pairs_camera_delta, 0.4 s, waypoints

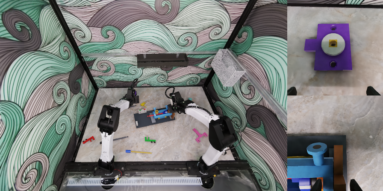R 228 107 940, -7 18 98, 98 -18 11, 37. L -109 31 1076, -2 -9 100, 100 -6 1, 92. Camera 905, -2 -64 -77

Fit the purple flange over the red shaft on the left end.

R: position x=+0 y=-1 z=-1 rotation rx=+0.2 ry=-0.1 rz=+0.1 grip=+1 | L: position x=+0 y=+1 z=+48 rotation rx=+0.0 ry=+0.1 rz=+0.1 grip=-1
